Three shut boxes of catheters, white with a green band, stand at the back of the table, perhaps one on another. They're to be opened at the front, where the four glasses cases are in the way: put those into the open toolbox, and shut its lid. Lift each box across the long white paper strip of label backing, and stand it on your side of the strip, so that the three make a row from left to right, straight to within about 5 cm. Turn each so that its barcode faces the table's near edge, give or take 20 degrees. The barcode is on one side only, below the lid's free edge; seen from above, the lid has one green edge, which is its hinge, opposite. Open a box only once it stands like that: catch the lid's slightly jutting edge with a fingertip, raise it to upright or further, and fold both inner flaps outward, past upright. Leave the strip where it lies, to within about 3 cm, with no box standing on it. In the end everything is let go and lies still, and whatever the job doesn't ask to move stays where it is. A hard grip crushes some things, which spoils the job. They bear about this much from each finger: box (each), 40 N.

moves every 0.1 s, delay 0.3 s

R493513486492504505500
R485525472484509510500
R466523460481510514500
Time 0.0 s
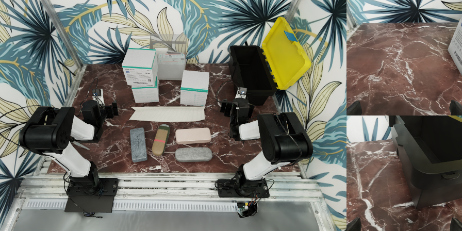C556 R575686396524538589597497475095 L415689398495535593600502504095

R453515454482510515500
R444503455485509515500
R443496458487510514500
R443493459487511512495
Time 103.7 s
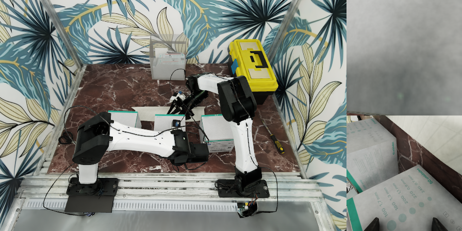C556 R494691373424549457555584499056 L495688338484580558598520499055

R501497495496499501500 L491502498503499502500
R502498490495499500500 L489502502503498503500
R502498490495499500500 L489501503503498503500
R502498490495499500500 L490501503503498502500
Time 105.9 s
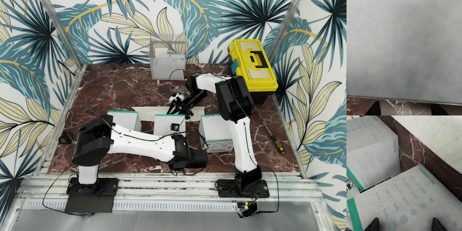C556 R495690372425546453553585498056 L491688335480578559597525499055

R539468508538474490500 L509470500503519503500
R541464510547471489500 L503472500504524506500
R543463513551470487500 L498473500506528509500
R545462510553469485505 L491476499507531512505
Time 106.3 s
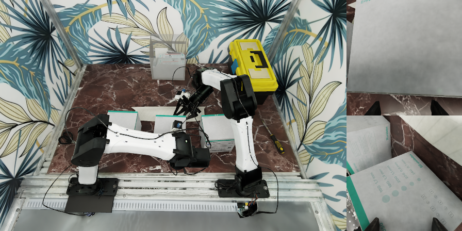C556 R504687373432555451557581512056 L493681335482577561595529492055

R546462508554470483505 L488477499509532514505
R546464500553470481507 L483478500510533516508
R544466494553471480505 L480479501512533517505
R541467486552471479508 L474481503514533519507
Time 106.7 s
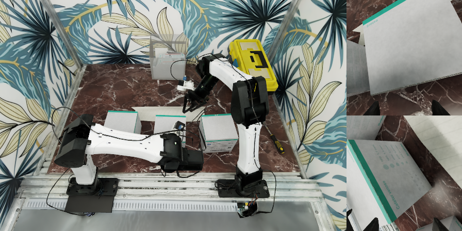C556 R517675375453583470553554566060 L488674334491572569584542467059

R541468482552473478506 L471482505515533521505
R542470475552476478508 L465485508517533525509
R544471470552479478506 L460486510519532527506
R545477469554485479509 L453491513520531530508
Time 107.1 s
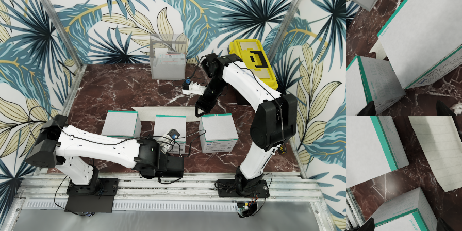C556 R527667367471596497537514592068 L479671333500564577563560450067

R545480471556490481506 L449493515520529532505
R540490481558494487500 L451498517518524530500
R534495491559497492500 L455500518515520527500
R524501504553499498500 L466502516511513520500
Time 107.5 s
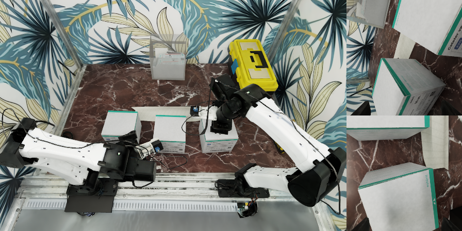C556 R539662349485593535508466594078 L461669336508552585525582448077

R515502510547501503500 L475502514507509513500
R507502512533501507500 L487499510504504506500
R501502508523500509500 L491499507502500500500
R499492508514503510500 L501498503500501496500
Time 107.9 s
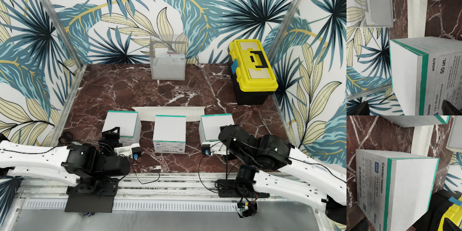C556 R547670338482568571482427566080 L443671341513543589496590457079

R499486508510504510500 L505498501500501495500
R499481509508506510500 L508497501499501494500
R499482508508506510500 L509497501499501494500
R499483508507505510500 L509497501499501493500
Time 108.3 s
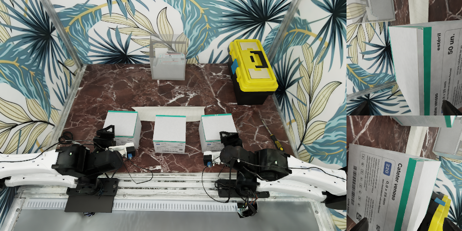C556 R548676338478556580477417551080 L438672344510540591490591461079

R500484508507505510500 L509497500499501493500
R499486506505505509500 L508498500499501493500
R500490504504503505500 L506499500499501495500
R500495502502502502500 L504499500499500496500
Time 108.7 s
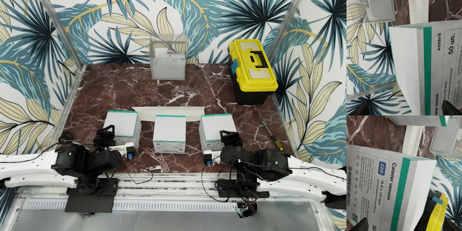C556 R547674339477553582480415549080 L438672344511540591490591461079

R500497501
hold
hold
hold
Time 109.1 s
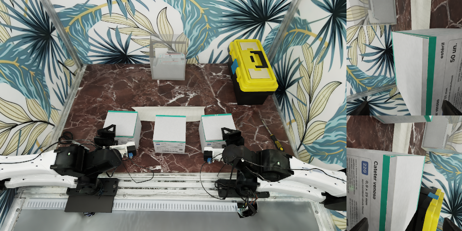C556 R548672340478548585486412546080 L440671344514541590494591460079

hold
R488498501500495501500 L508499504500503501500
R477496503500490501500 L517498508500507501500
R480497507500492500500 L514498511500506501500
R487500510500494498500 L510497511501505500500
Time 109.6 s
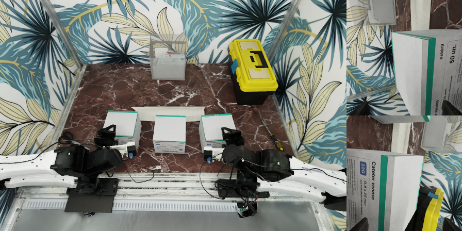C556 R547671340477547585487412546080 L440671344514541590494591460079

R494501507499496497500 L505494508501504500500
R498501504499497497500 L501493505501502501500
R496498501499496497500 L502491503
R496496501499496498500 L503490502
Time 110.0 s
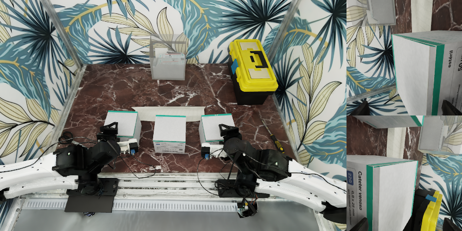C556 R545670343476547585489412545080 L441672347513542590494591459079

R494490502499495499500 L504485503500503500500
R493484502500495500500 L505481504500504500500
R490476504501493501500 L507473506501505499500
R488471505502492501500 L510468507502506499500
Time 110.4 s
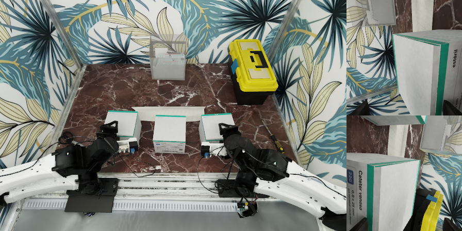C556 R546670345477549584486413547080 L441671348513543590492590458079

R487463510503492502500 L514460511502507498500
R484459512503490502500 L516454515503508497500
R484452521504490502500 L517447524504509496500
R483447529505490503500 L518443530505510496500
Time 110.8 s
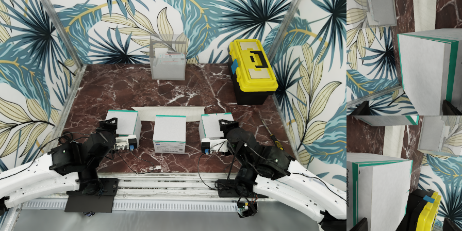C556 R545664347476549584485413547080 L441666350514544589490590457079

R484448539506491503500 L518442540507509496500
R484450545507491503500 L519443546508509496500
R485460551507492502500 L516453553508508496500
R485466555508493502500 L513458557509506496500
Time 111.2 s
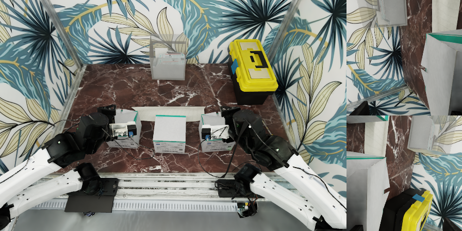C556 R545650356477548584487412547080 L442652360514543589492590457079

R487478554507494502500 L511470556509505496500
R489486553507495502500 L510477555509504497500
R494496541504497501500 L505489543506502498500
R498502530501498500500 L500495533504500499500
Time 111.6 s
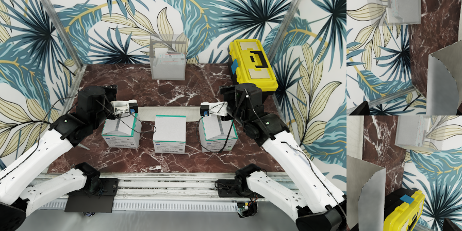C556 R544645374478549585487413547080 L442646378512544589493590457079

R497495516502498501500 L502489519505501499500
R497490508504497501500 L504483512506502498500
R504497478501500500500 L497488481503498500500
R512508451497503498500 L487498455500493502500
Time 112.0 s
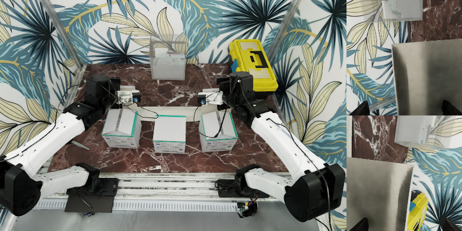C556 R544650385480553583487415551080 L441652389509547588493588453079

R520517429495506497500 L480506432499491502500
R523526420493507496500 L476517422498490503500
R536535423493514496500 L467526423498486503500
R548542427493521495500 L459531426498481503500
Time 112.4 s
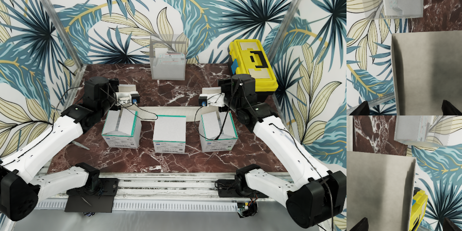C556 R545648378481550584488414549080 L440650382508545589494589455079

R543533437500517497500 L467523435504487501500
R534521446507511499500 L476513444510494499500
R513524462505500499500 L491518462507500499500
R500530477502495499500 L499524478503502499500
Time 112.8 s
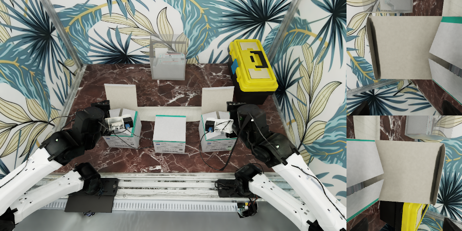C556 R551653354486549586493413548080 L436654357505543590499590457079

R509529495501502499500 L492524495502497501500
R507527500500502498500 L494523500501499503500
R505516501 L495512501
R501509500 L498503502
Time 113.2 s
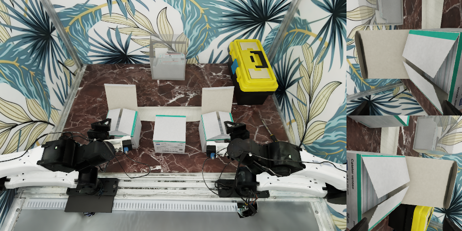C556 R548662339476547585487412546080 L438663343514542590496591458079

R499504499 L500498501
R499504499 L500498501
R500504499
R500504499
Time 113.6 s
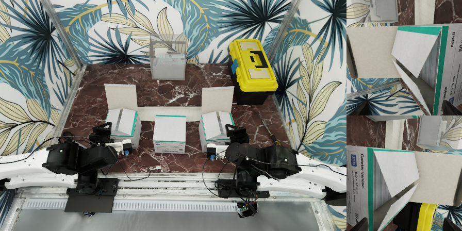C556 R550665340478547585489412546080 L437666344513542590495591459079

R500504499
R500503499
hold
hold
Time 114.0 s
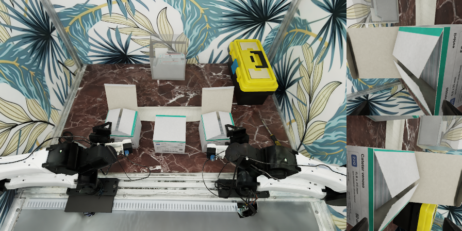C556 R550665340478547585488412546080 L437666344513541590495591459079

hold
R486497502501489499500 L510495505501506500500
R471492504502480500500 L521490510501512501500
R476490512503484502500 L520489514501511500500
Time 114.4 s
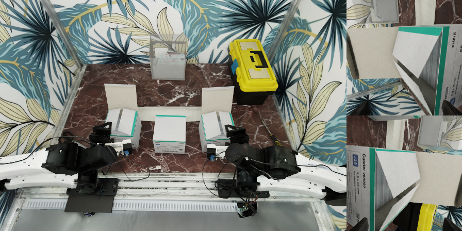C556 R550666340478547585488412546080 L437666344513541590494591459079

R478489515504487502500 L521489515500512500500
R483491516504490502500 L517493513499511500500
R487492517503492502500 L513494512498511500500
R488492514502492502500 L512492506497515501500
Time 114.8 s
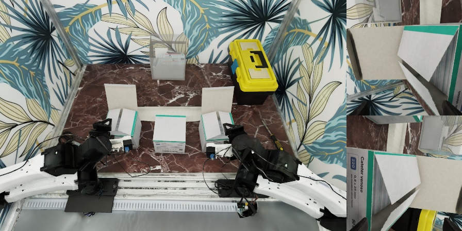C556 R549666343475548584485413546080 L437665347513540591493592460079

R490493512500491500500 L512489501496518501500
R489489505499486500500 L508480498498521499500
R490484501498483500500 L504469497500522496500
R500471502502484502500 L479468502503507495500
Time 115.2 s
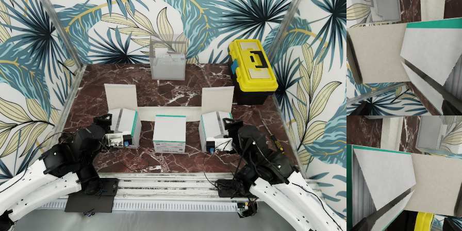C556 R549666348474548584484412545080 L436664352513543589489590458079

R507463502505485504500 L463473504504495495500
R527470507504498503500 L480485500503499497500
R538479510502507502500 L504489498502508497500
R521488506501503501500 L522487500507502496500
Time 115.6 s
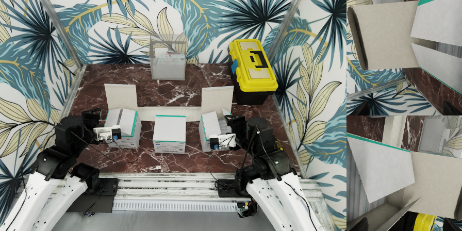C556 R553663350472551581482414547080 L424658355509543590493590458079

R502491502501496501500 L516485502511484493500
R491491502504506502500 L526498499509488492500
R495491505506522504500 L519513499505488492500
R487503502506519504500 L513519500502488494500
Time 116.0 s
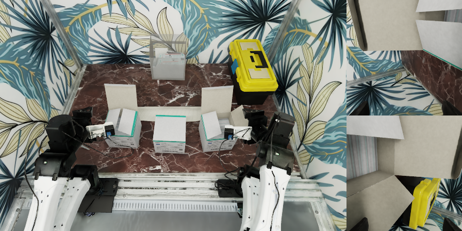C556 R566659353482549585489413548080 L426656354511541591493591460079

R493518501503518505500 L517514500502492494500
R500519502502519505500 L522504500502495494500
R497510502503516505500 L527499500502498494500
R487498501504511505500 L527494500501500495500
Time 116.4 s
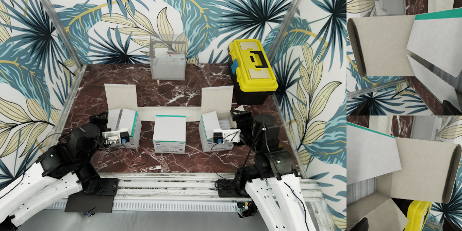C556 R554660352476547585486412545080 L434662352510540591495592460079

R482494502504508506500 L525489501500501496500
R482492504502506504500 L523477505501499494500
R484488505501505504500 L523466508502498492500
R486477509502507505500 L530464508503497491500
